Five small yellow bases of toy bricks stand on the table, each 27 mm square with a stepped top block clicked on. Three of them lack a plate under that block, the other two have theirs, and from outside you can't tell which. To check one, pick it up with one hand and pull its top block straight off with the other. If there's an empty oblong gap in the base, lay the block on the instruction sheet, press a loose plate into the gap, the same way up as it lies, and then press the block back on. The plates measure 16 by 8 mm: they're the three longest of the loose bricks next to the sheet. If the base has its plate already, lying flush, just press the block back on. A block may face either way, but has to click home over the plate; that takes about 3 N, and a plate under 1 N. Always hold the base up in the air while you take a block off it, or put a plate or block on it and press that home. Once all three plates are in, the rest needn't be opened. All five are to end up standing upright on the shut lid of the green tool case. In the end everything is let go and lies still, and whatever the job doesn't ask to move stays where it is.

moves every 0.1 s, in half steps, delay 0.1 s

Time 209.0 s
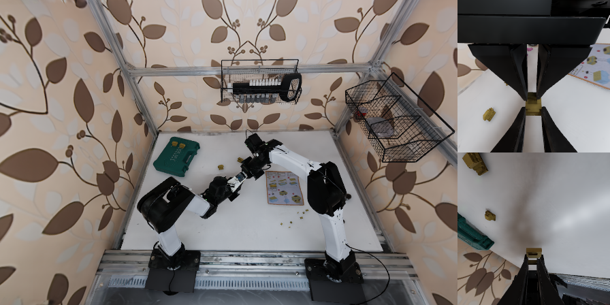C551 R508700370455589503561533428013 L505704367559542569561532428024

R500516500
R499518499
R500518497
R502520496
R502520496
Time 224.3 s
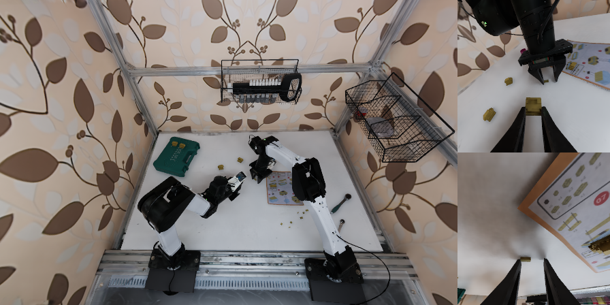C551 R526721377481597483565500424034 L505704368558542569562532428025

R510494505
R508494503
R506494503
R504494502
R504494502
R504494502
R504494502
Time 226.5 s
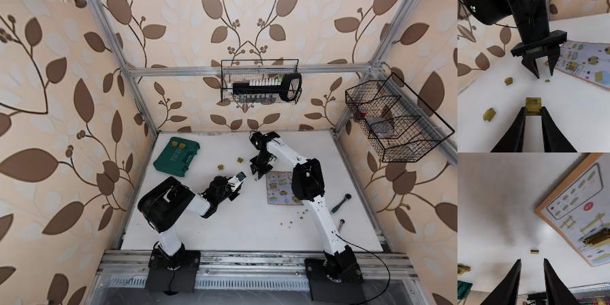C551 R527717381481597485566501425034 L505704368558542569562532428024

R504518499494504497500
R503518503
R503518500
R503518500
R503514500
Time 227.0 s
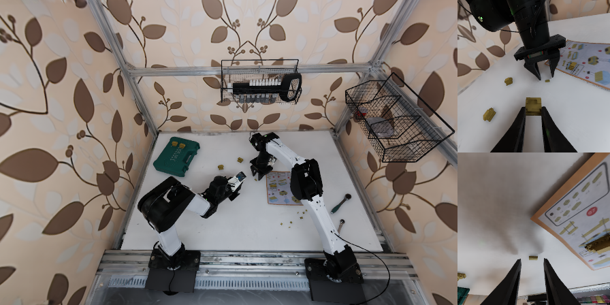C551 R527719380482597483565499424034 L505704368558542569562532428025

R503512500
R503512500
R503512500
R503512500
R503512500
R503510500
R500506500
hold
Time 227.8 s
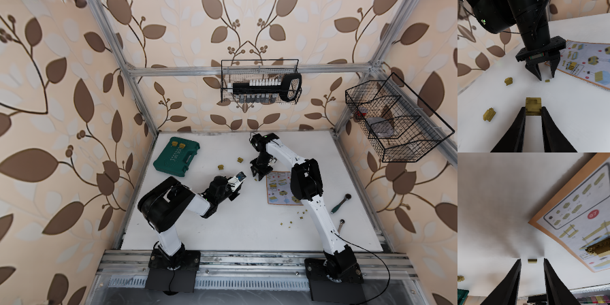C551 R528720380482597483565499424034 L505704368558542569562532428025

hold
hold
hold
R500504497
R500506497499502501500
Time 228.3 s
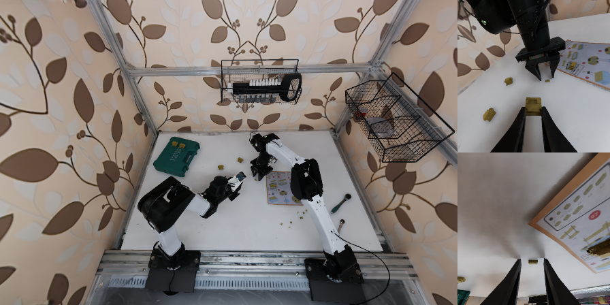C551 R528721381482597483564499423034 L505704368558542569562532428025

R499506499
hold
hold
hold
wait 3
R496500501
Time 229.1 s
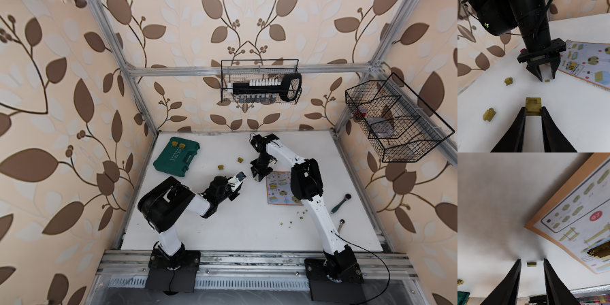C551 R528721380482597482563498423034 L505704368558542569562532428025

R497500500503500500476
R499500501503500500476
R504500496500500497486
R504500496
R504500496
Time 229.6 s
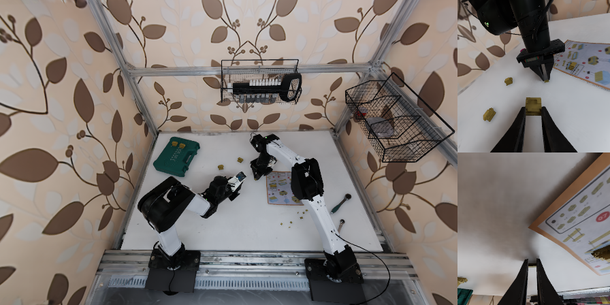C551 R527722381480597484563500422013 L505704368558542569562532428025

R504500496
R504500496
R504500496
R504500496
R504500496
R504500496
R504500496
R504500496
R504500496
R502478496505496506500
R502458496511496514500
R492434488516494523500
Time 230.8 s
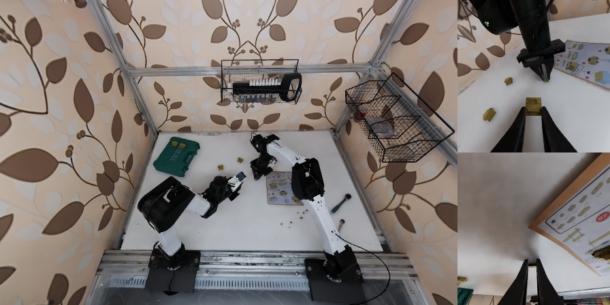C551 R528722380479597485563501422013 L505704368558542569562532428025

R478408488522492529500
R459380492532492536500
R445358494537492539500
R437362491537494539500
R425374485532492536500
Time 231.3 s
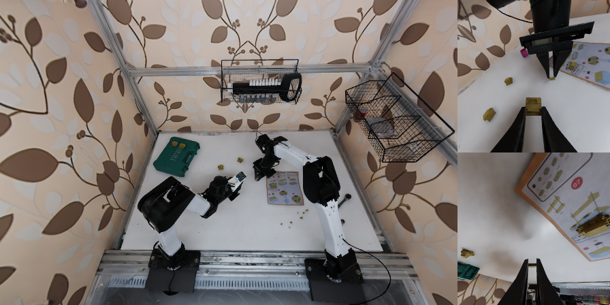C551 R525709374465594494562518424013 L505704368558542569562532428025

R424408481522494526500
R430432484515496519500
R444448487510498513500
R458452490508500509500
R469460496508500509500
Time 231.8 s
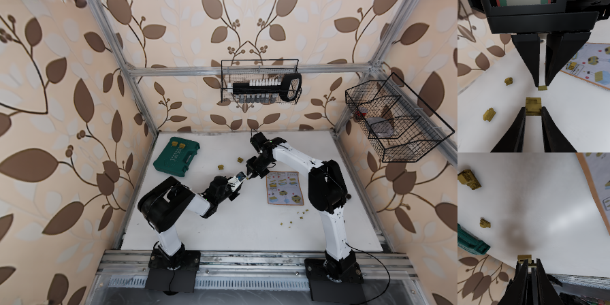C551 R515702371458591499563528427013 L505704368558542569562532428025

R473464501508500509500
R476470504510500507500
R480472502508498506500
R482478501508498506500
R484484504507498504500
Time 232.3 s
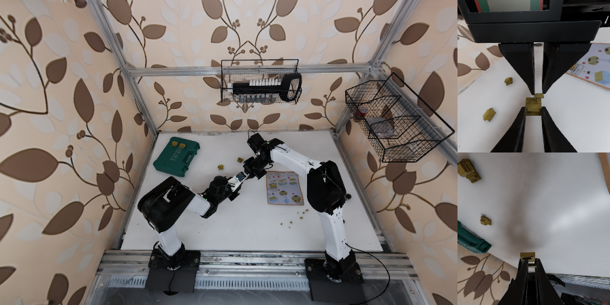C551 R511702370457590500562529427013 L505704368558542569562532428024

R486488505507498504500
R486484505507498504500
R487484504506498503500
R487484501506498503500
R490484501
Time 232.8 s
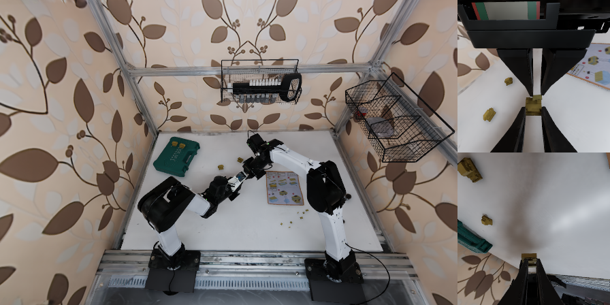C551 R511702370456590501561530427013 L505704368558542569562532428025

R490484501
R490484501
R492484500
R494484503
R497484506
R500486506
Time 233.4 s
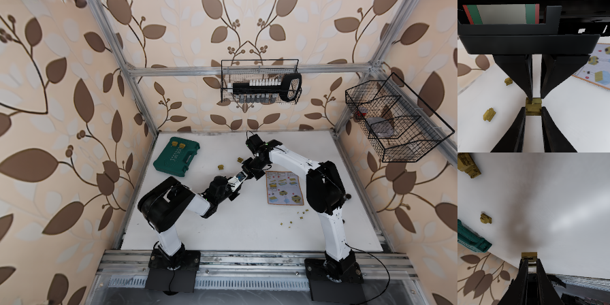C551 R510702370456590501561531427013 L505704368558542569562532428025

R500486506
R498486504
R498486504
R498486504
R498486504
R498488504
R500492503
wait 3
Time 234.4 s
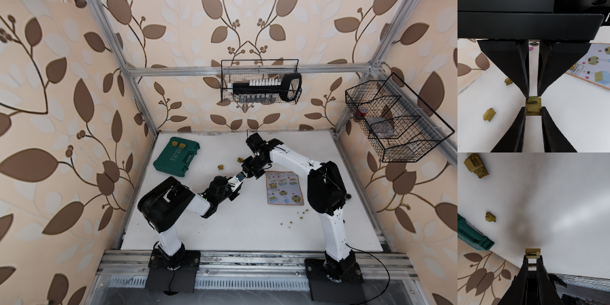C551 R509700370455589502561532428013 L505704368558542569562532428025

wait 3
R500504500488506511500 L497498500
R499504501478510521500 L496498498
R496504498478510518500 L496498498
R499508499483508514500 L496498498
R492512494487504507500 L496498498
R490514493489502505500 L496498498
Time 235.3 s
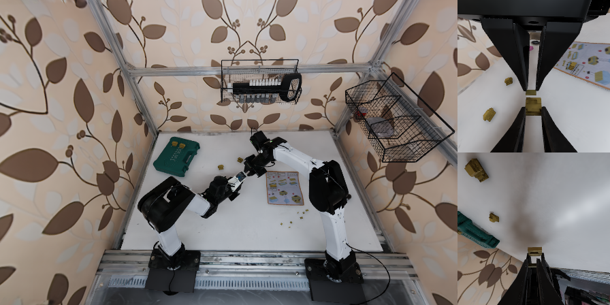C551 R511699372449586500556533423013 L505704368558543569562532428025

R490518493490500504500
R489522494491500503500
R490526495493500501500
R493528498
R493532498
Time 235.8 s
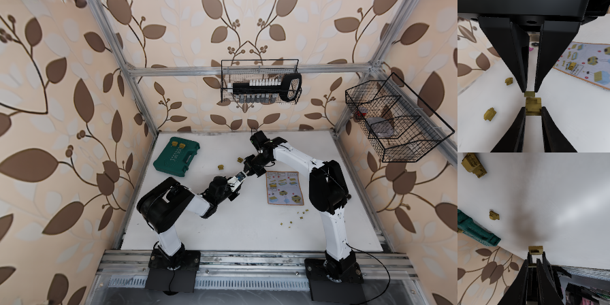C551 R510698371447585499554533423013 L505703367559542569562532428025

R494534497493500498500
R494534497494500497500
R493534496494500497500
R495532494494500497500
R496532493494500497500
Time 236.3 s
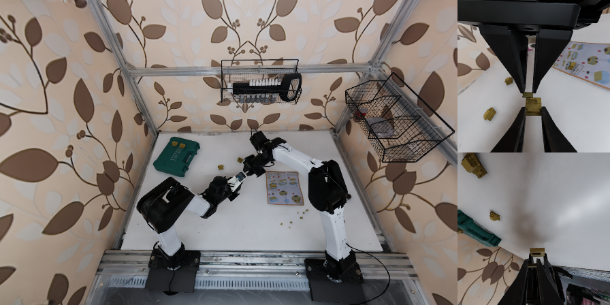C551 R509699372446584499554533423013 L505704367558542569562532428025

R497534494493500496500
R499534493493498496500
R500534492493498496500
R499528493494498497500
R500514494
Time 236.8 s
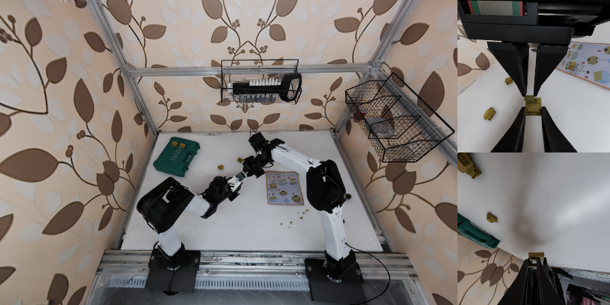C551 R509702372447585497554531422013 L505704367558543569562532428025

R500506494
R502506496
R502506496
R500504497
hold
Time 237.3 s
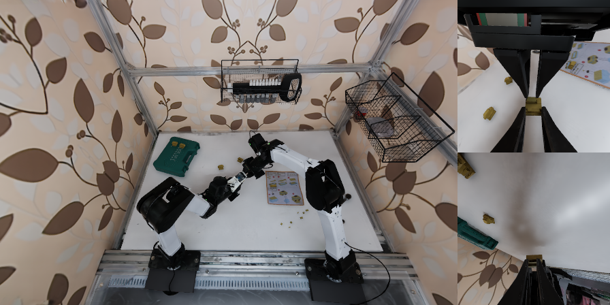C551 R509703371447585496554530422013 L505704367558543569561532428025

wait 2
R500504500
R500510500
R497514500
R496518501
R493524504 L501496501
R490532507500502497500 L501494501
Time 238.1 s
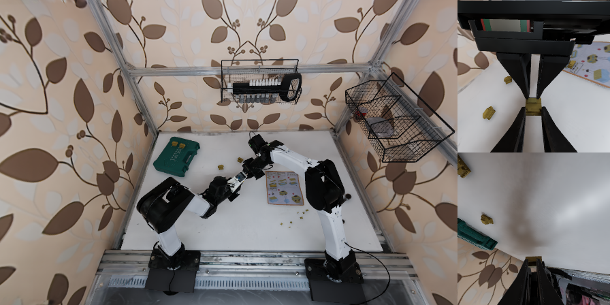C551 R508704371447584496555531422013 L505705367558544569561532428025

R487548510504504496500 L503494503
R484562512507506493500 L506490503
R487562515512508492500 L510482505506502495490
R488558517513510490500 L515474507509504492490
R495546518509510486500 L518468508512504489490
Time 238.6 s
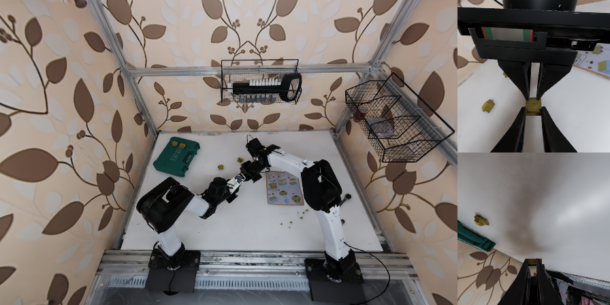C551 R505709370446584497555533423013 L502709366554550568561532428025

R501536518502508482500 L522460509512506486490
R509512516502506484500 L525456509513506485490
R518492513505506487500 L525456509513506485490
R525472506506506489500 L525456509513506485490
R531456504506506492500 L524460508512506486490
